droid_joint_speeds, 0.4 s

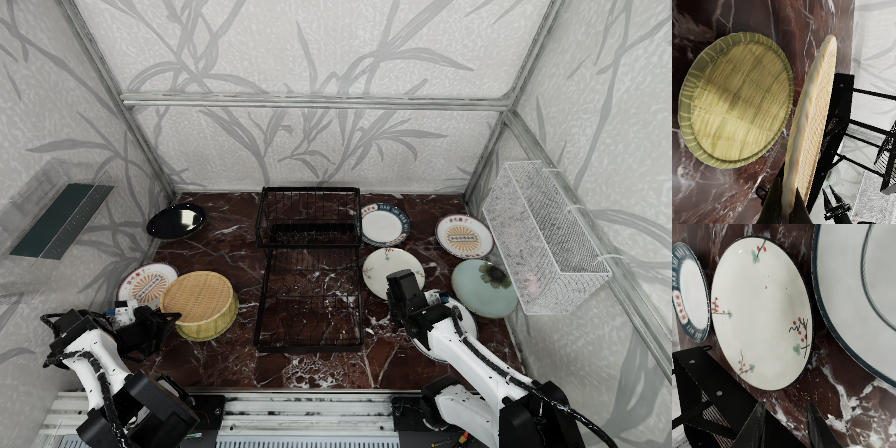R joints 24 60 30 -24 15 97, 263 -235 83, 62 0 -79, -77 -21 -60, 28. L joints 55 54 34 -65 52 -8, 185 336 128, 68 -40 -62, 54 -30 79, 5. Camera -128 -59 883, 64 0 -77, 1 -100 1

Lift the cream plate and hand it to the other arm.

[0.05, 0.09, -0.06, 0.17, 0.14, 0.38, 0.70, 0.00, 0.00, 0.00, 0.00, 0.00, 0.00, 1.00]
